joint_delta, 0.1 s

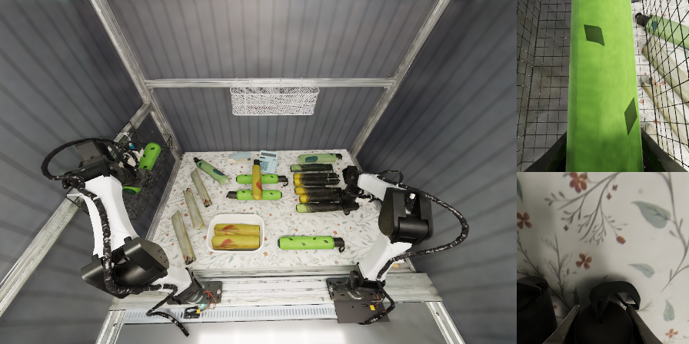R joints -9 109 72 -53 8 82, 333 -375 22, -2 -13 -99, -100 1 2, 40. L joints 35 91 100 -60 10 37, 350 512 293, 61 21 -77, -2 -96 -27, 54. Camera -53 57 795, 63 -1 -77, -2 -100 -1

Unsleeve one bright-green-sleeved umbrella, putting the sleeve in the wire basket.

R500500500504503500510 L500503506494497502515
